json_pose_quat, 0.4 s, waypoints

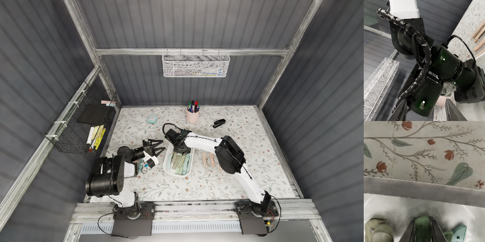R 342 59 19, 33 -4 -94, -9 -100 1, 18. L 271 170 199, 34 -94 6, -31 -17 -94, 44. Camera -129 68 880, 64 -1 -77, -2 -100 0
{"right": {"position": [0.342, 0.059, 0.019], "rotation": [0.013, 0.985, -0.042, 0.168], "gripper": 0.018}, "left": {"position": [0.271, 0.170, 0.199], "rotation": [0.004, 0.236, -0.645, 0.727], "gripper": 0.044}}

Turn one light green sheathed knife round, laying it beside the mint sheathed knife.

{"right": {"position": [0.343, 0.059, 0.073], "rotation": [0.013, 0.985, -0.043, 0.168], "gripper": 0.000}, "left": {"rotation": [0.005, 0.236, -0.645, 0.727], "gripper": 0.045}}
